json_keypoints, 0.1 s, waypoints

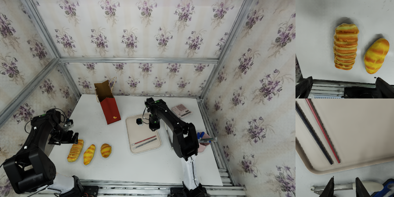R 362 -107 96, 0 6 -100, 100 2 1, 33. L 233 407 129, -2 0 -100, 4 -100 0, 94. Camera -87 -67 873, 68 0 -73, 1 -100 1
{"right": {"points": [361.9, -114.7, 216.2, 335.9, -107.8, 96.3, 389.0, -106.5, 96.6]}, "left": {"points": [235.3, 407.6, 248.8, 235.8, 350.2, 129.0, 231.0, 464.1, 128.7]}}

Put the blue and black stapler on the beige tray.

{"right": {"points": [374.2, -140.5, 230.6, 338.4, -130.7, 110.6, 412.7, -127.2, 111.8]}, "left": {"points": [236.4, 407.5, 248.6, 236.4, 349.7, 128.7, 230.5, 464.5, 128.5]}}
